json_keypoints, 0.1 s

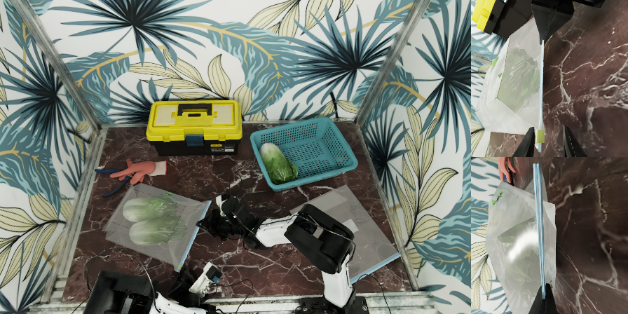R 264 106 60, 24 84 -48, -19 -44 -88, 1. L 110 135 75, 88 15 -45, -26 -63 -73, 27. Camera -97 2 996, 56 -2 -83, -3 -100 1
{"right": {"points": [234.9, 4.3, 117.6, 266.1, 110.3, 69.6, 262.1, 101.0, 51.0]}, "left": {"points": [4.5, 116.7, 128.5, 104.3, 119.9, 58.0, 116.5, 149.4, 92.0]}}

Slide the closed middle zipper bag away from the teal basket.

{"right": {"points": [235.6, 13.7, 114.2, 261.5, 122.1, 68.6, 258.3, 113.5, 50.8]}, "left": {"points": [-1.7, 117.1, 152.5, 99.4, 115.1, 83.5, 112.9, 144.2, 119.3]}}
